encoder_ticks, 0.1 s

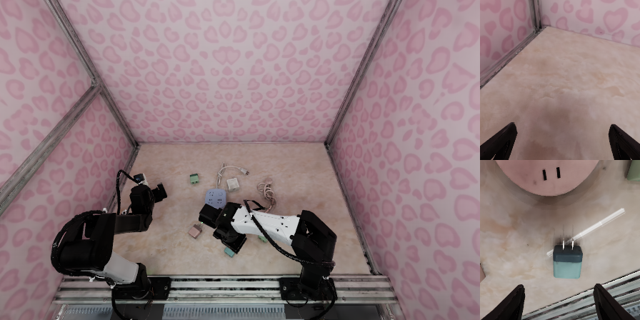R joints 64 100 73 -61 2 98, 147 -18 80, 4 3 -100, -56 -82 -5, 66. L joints 2 90 24 39 -13 -11, 389 359 78, 86 26 -44, 33 -94 8, 93. Camera -114 -64 891, 64 1 -77, 0 -100 -1
2773,3185,2881,1358,2066,3166,66,2074,3067,2327,2490,1903,1920,93

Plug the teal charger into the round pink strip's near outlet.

2782,3201,2900,1319,2046,3192,66,2074,3067,2327,2490,1903,1920,93
